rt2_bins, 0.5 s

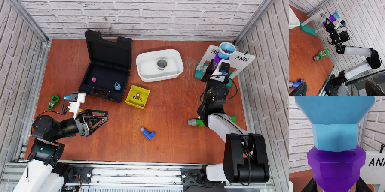R 471 -349 232, 96 -29 4, -29 -96 2, 46. L 216 114 276, 35 -94 -4, -44 -20 88, 86. Camera 67 -30 911, 34 0 -94, 2 -100 1

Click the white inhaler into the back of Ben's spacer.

0 140 125 126 128 128 128 253 128 128 128 128 128 128 7
